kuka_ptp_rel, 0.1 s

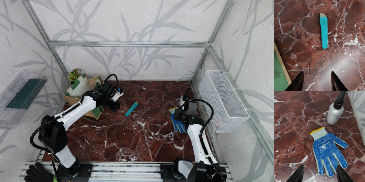R joints -8 64 47 -33 0 -1, 310 -347 165, 63 -8 -77, -13 -99 0, 58. L joints -29 100 84 -47 5 7, 361 81 165, 33 -30 -89, -62 -78 4, 46. Camera -120 -62 929, 63 0 -78, 1 -100 0

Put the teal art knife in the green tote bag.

R: GRIP(57.7)
L: PTP_REL {A1 -1.19, A2 0.94, A3 -1.76, A4 2.65, A5 -0.67, A6 -1.27}
L: GRIP(51.0)
